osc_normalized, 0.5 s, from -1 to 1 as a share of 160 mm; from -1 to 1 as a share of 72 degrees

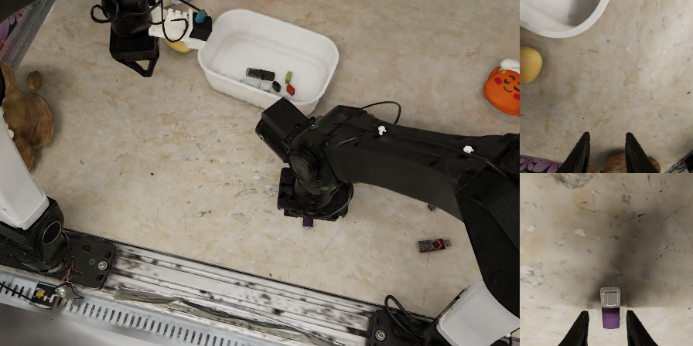R 166 -76 24, 0 1 -100, 11 -99 -1, 34. L 324 238 118, -1 1 -100, -95 -31 1, 33. Camera -90 -55 733, 39 9 -92, 24 -97 0

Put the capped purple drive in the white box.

[-0.030, -0.039, -0.054, -0.023, 0.017, 0.001, 0.55, 0.000, 0.000, 0.000, 0.000, 0.000, 0.000, 0.26]
